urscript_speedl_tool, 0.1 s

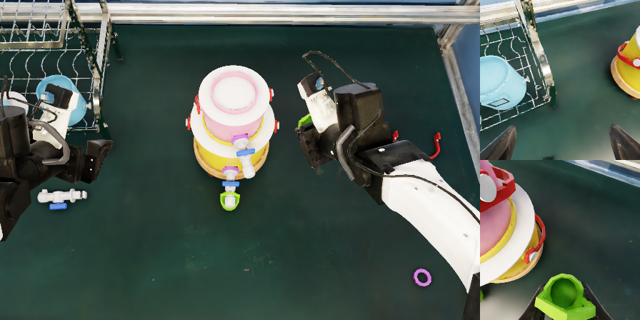R 162 722 411, -30 72 63, 88 -4 47, 36. L -242 709 376, 31 62 72, 93 -4 -37, 93. Camera 866, 4 90 43, 100 -5 0

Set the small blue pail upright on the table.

speedl(in_tool([-0.030, -0.065, -0.036, 0.01, 0.09, 0.12]), a=5) # right
rq_move(200) # right
speedl(in_tool([0.007, -0.055, 0.023, 0.13, 0.08, -0.05]), a=5) # left
rq_move(0) # left
